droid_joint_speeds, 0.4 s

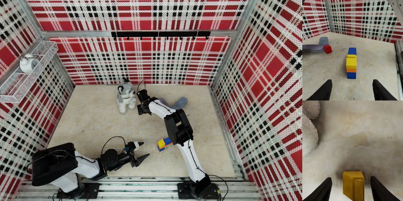R joints 32 136 108 -33 8 14, 496 -25 28, 47 14 -87, 27 -96 -1, 60. L joints -63 92 13 72 0 1, 173 -32 120, 45 -88 -13, -89 -46 0, 66. Camera -119 -73 887, 63 1 -78, 0 -100 -1

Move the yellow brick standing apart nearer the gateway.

[0.00, 0.00, 0.01, 0.00, 0.00, 0.00, 0.37, 0.00, 0.00, 0.00, 0.00, 0.00, 0.00, 0.30]
